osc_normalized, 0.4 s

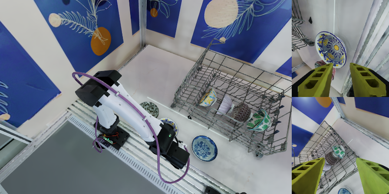R 303 -370 293, 71 -15 -68, -58 -67 -46, 70. L 89 59 82, 47 10 -87, -87 -12 -48, 36. Camera -129 6 708, 49 31 -82, 54 -84 0

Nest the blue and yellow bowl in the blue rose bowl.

[0.000, 0.000, 0.000, 0.000, 0.000, 0.000, -0.52, 0.021, 0.016, -0.050, 0.006, -0.001, 0.000, 0.21]
